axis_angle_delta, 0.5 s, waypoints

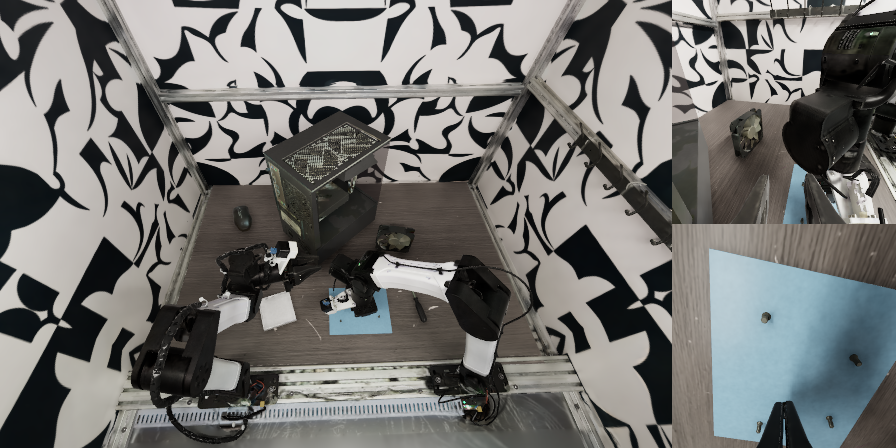R 200 -25 44, -2 2 -100, 98 18 -2, 3. L 266 99 212, 20 -98 -1, -98 -20 1, 27. Camera -105 68 887, 60 -4 -80, -5 -100 1

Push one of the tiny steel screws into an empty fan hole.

right position: 2.0 2.2 6.5; rotation: 0.99 0.16 0.03 25.3; gripper: 0.0
left position: 0.0 0.0 0.0; rotation: 0.10 0.44 0.89 0.1; gripper: 2.8
